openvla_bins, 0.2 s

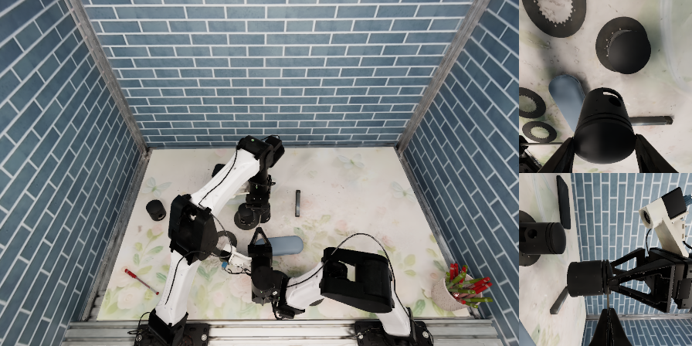R 0 178 817, -4 -77 64, -3 -64 -77, 2. L 3 99 863, 5 64 76, 11 -76 63, 56. Camera 889, 0 -64 -77

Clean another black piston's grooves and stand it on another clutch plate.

128 128 128 128 128 128 0 128 128 128 129 128 128 44
